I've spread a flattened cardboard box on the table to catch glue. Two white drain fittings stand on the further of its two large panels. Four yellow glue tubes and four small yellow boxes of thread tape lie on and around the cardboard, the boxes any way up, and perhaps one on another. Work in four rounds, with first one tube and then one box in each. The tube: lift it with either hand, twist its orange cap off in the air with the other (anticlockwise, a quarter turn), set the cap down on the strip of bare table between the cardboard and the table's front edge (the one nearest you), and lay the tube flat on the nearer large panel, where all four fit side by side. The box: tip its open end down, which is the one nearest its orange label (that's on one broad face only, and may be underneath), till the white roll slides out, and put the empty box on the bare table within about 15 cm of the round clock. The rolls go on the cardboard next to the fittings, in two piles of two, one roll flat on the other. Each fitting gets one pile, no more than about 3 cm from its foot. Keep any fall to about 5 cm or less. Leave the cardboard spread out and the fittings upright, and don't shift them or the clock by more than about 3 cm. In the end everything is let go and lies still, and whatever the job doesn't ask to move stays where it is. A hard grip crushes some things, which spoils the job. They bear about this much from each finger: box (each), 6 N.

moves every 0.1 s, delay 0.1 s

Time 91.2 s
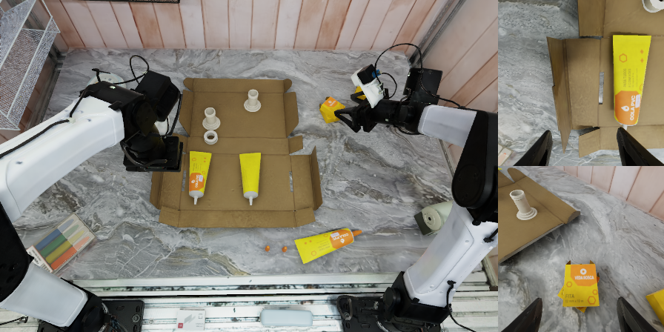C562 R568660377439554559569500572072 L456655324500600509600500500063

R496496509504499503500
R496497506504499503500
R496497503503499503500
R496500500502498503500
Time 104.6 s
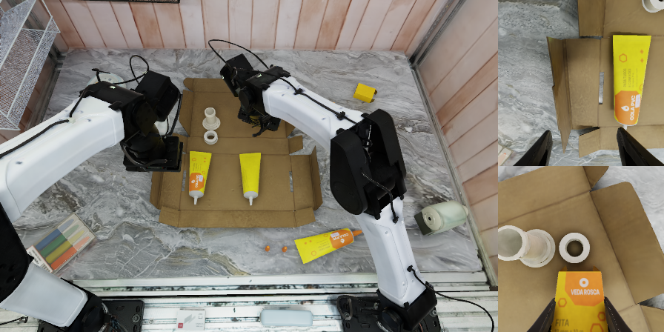C562 R515665369518588544593499464042 L456655324500600509600500500063

R497465483498498503500
R498467486498499503500
R497475488498498503500
R497484487497498502500
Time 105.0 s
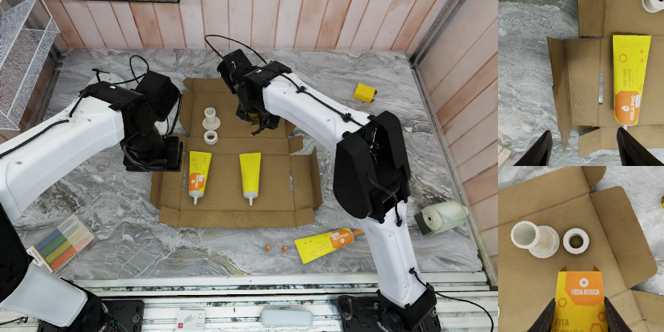C562 R515661368518588544593499464042 L456655324500600509600500500063

R497490487496498502500
R497492487496498502500
R496492488497498502500
R495491489497498502500
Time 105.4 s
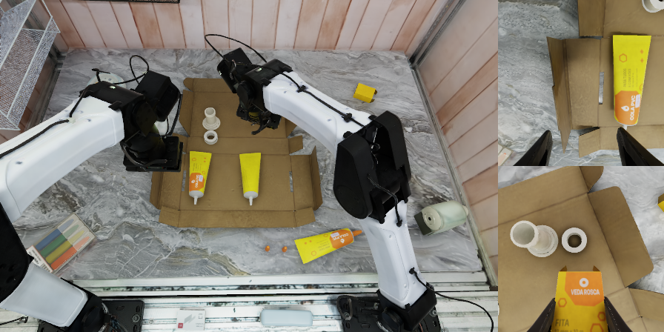C562 R516660367518588543593498464042 L456655324500600509600500500063

R495491489497498502500
R495491489497498502500
R495492489497498502500
R495493489497498502500
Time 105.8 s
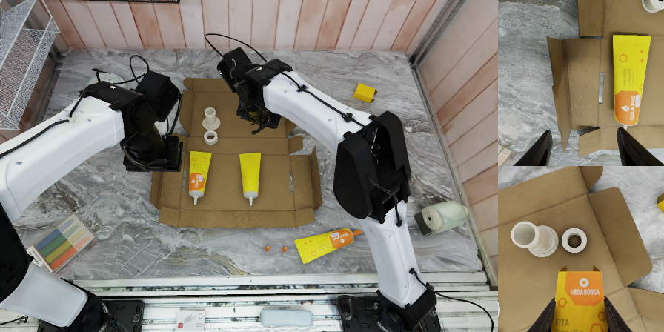C562 R516660367518588543593498464042 L456655324500600509600500500063

R495493491498498502500
R497492494499498503500
R499491497
R501492498
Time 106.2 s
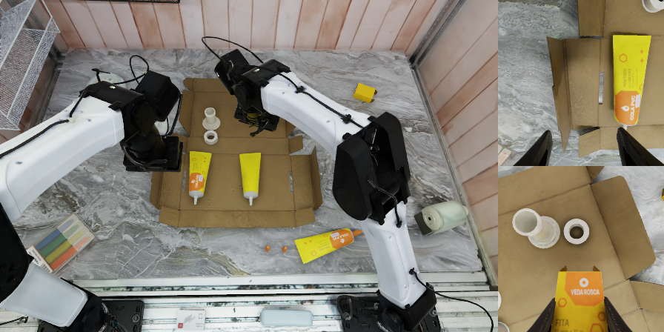C562 R514659365516590542594500466042 L456655324500600509600500500063

R502498499
R503506499
R503510499
R502508500
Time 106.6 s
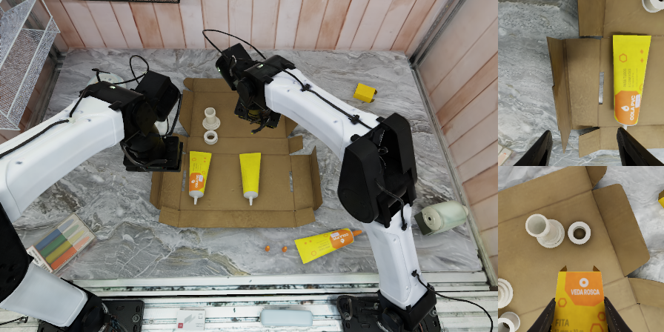C562 R514656364514589542594501466042 L456655324500600509600500500063

R501505501
R501504502
R501504502
R500504501
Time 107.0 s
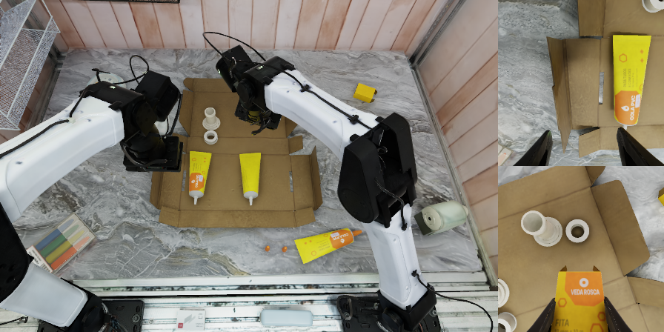C562 R514657364515590542594501466042 L456655324500600509600500500063

R500503501
R500504500
R501504500
R498504499500499500500 L499499502503502500500
R495504498501498502500 L499499504506503500500
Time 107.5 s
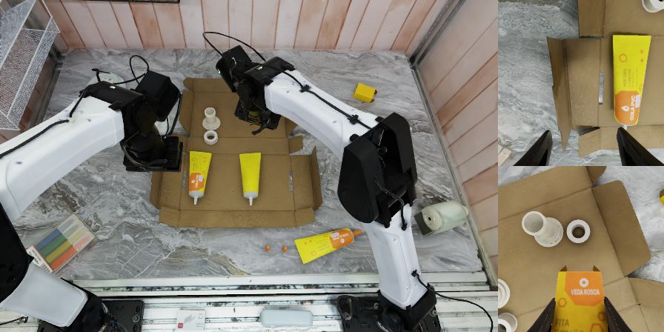C562 R514658364515589542594501466042 L456655324500600509600500500063

R489500493504496505500 L497498504510506500500
R484494490506494508500 L495495505514509500500
R474481486510490514500 L494493507518512500500
R464466487515487520500 L493492510521514500500
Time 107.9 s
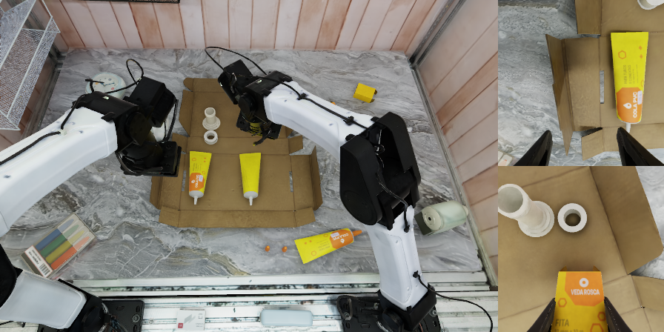C562 R514664360514590541595500469042 L455655322502599516600498495063

R458460487518486524500 L493493512522514499500
R455460488518485526500 L494493514523515498500
R453464489517485526500 L495492516523515498500
R452467488516484527500 L498490516522515497500
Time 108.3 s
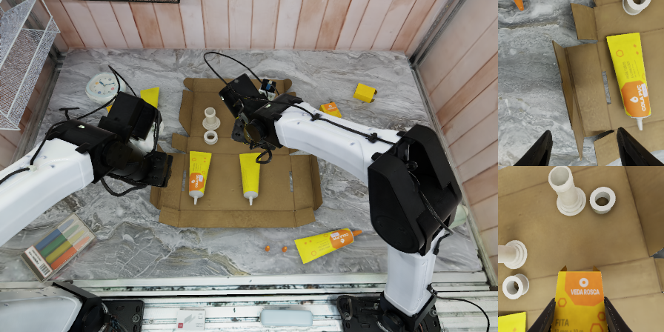C562 R506660353493586551597519482042 L452655321507595532598498482063

R452466486515484527500 L501490516519512497500
R452463485515484528500 L503490516516510497500
R451459485515483530500 L506486517510506497495
R451457485514483531500 L507482518505503496495
